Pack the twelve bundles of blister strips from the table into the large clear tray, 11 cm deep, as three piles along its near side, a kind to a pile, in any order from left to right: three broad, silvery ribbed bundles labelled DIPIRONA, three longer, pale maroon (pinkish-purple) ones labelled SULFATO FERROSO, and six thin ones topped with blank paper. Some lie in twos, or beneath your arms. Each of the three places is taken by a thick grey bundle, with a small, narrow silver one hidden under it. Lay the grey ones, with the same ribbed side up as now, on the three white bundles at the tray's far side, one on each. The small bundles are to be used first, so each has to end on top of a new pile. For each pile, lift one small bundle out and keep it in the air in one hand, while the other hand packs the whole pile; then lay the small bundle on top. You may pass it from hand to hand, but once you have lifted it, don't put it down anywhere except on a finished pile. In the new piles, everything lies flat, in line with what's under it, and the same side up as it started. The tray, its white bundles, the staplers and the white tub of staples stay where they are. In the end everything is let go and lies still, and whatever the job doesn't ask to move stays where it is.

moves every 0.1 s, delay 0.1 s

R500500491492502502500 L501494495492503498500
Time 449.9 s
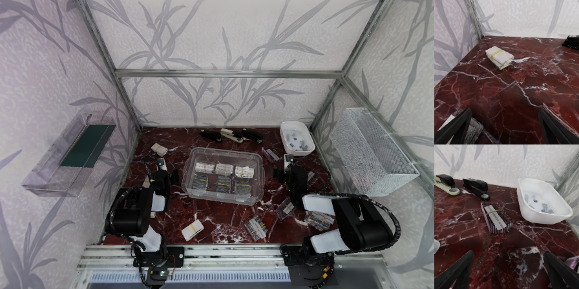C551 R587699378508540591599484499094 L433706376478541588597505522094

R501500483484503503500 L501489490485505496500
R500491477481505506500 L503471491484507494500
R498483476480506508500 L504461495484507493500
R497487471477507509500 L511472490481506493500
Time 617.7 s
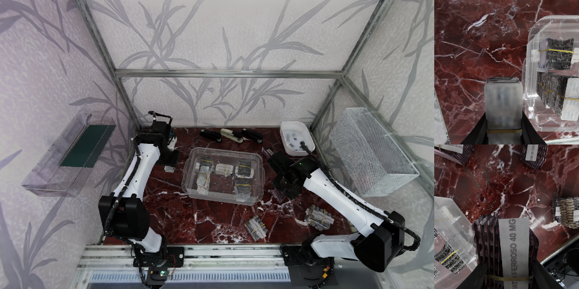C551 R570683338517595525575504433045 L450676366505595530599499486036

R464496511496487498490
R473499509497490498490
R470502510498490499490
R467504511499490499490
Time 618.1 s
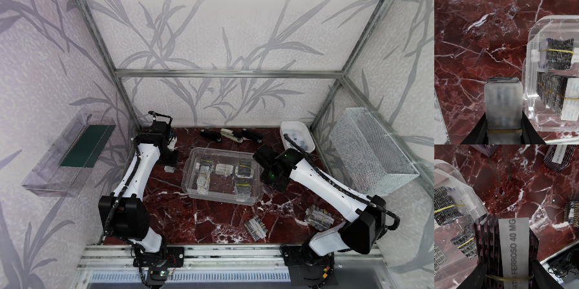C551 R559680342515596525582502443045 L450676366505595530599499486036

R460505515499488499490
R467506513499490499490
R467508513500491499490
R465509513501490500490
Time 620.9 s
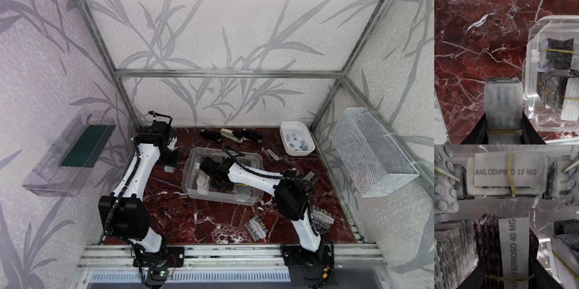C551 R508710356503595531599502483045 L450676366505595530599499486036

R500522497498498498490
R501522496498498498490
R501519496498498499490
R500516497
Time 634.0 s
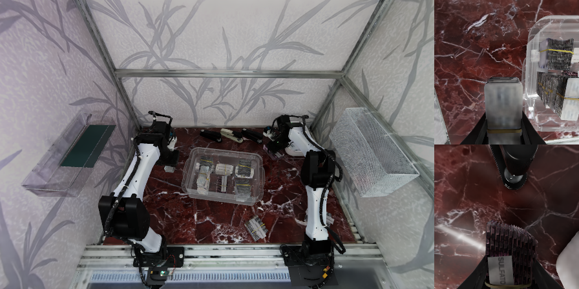C551 R580711409487596523587500549044 L450676366505595530599499486036

R499488502
R499488503503500501490
R499488503503500501490
R499489503503500501490
R499490503
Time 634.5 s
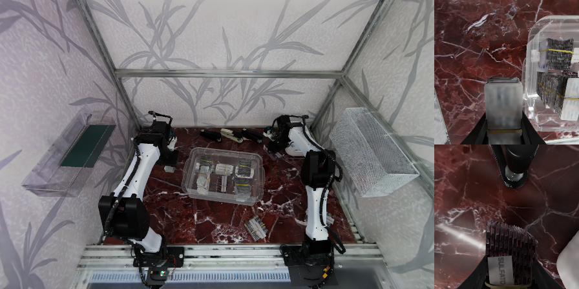C551 R580710409487596523587500549044 L450676366505595530599499486036

R499491502
R498494502
R499497501
hold
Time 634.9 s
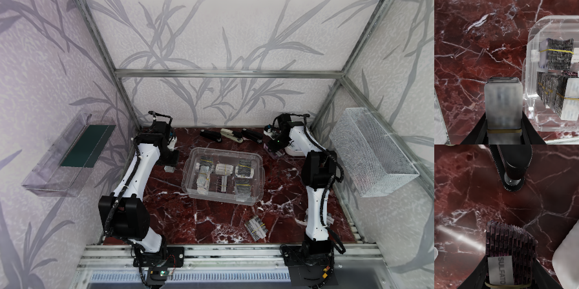C551 R580708410487596525587499549044 L450676366505595530599499486036

hold
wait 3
R496486494499502500490
R493471488498505501490
R486452481499508501490
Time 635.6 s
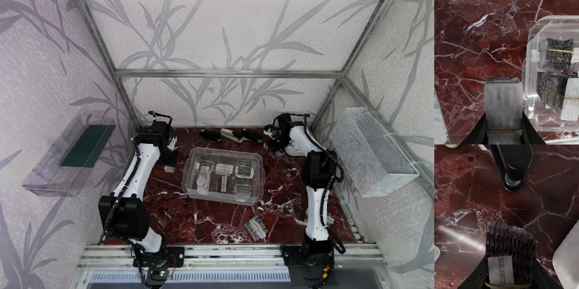C551 R579707409486596525588500548044 L450676366505595530599499486036

R478438477501511501490
R470438472502513500490
R466445469502516500490
R467468469500517499490
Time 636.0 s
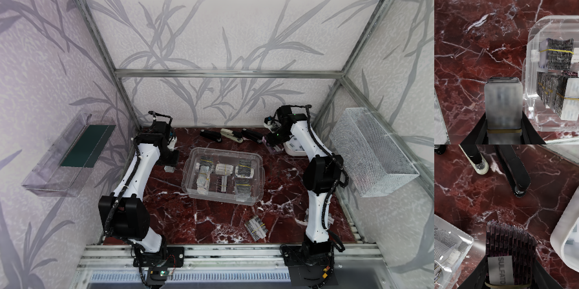C551 R571687404485594531591501541044 L450676366505595530599499486036

R469486471499517499490
R472499474498517498490
R485508483497514497490
R485510485498514497490
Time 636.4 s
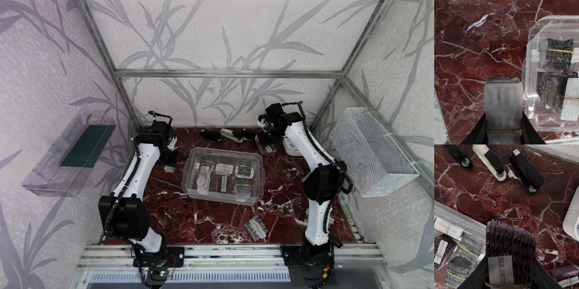C551 R557677394486593534595503530044 L450676366505595530599499486036

R482512482499514497490
R476512478500514497490
R479507485501511497490
R477507487502511498490
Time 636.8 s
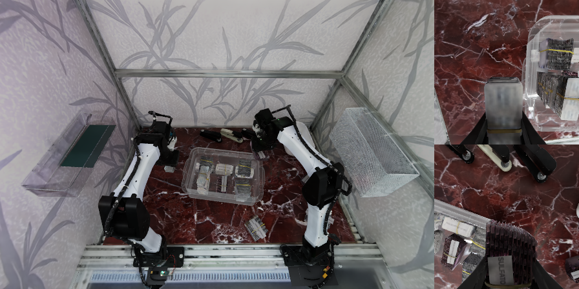C551 R548679387490594532598503521044 L450676366505595530599499486036

R479511486502513497490
R477514482502514497490
R481512485502512497490
R479512486502512497490
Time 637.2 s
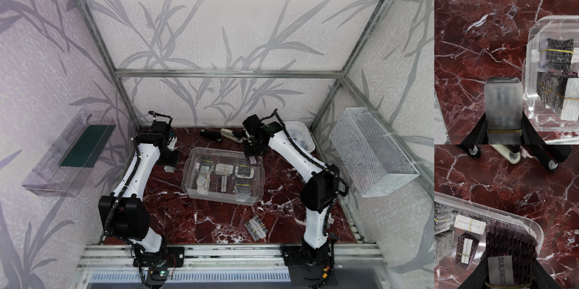C551 R539681380493595532599503513044 L450676366505595530599499486036

R480513486502513497490
R477517482502514497490
R482518485501511496490
R481521484500511496490
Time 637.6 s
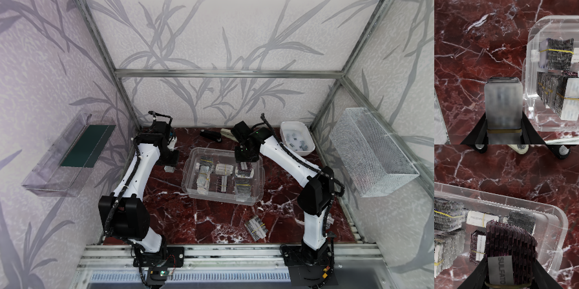C551 R529682373494594533600504505044 L450676366505595530599499486036

R481523485500512496490
R479528482499513495490
R484529486499511494490
R482535486498511493490
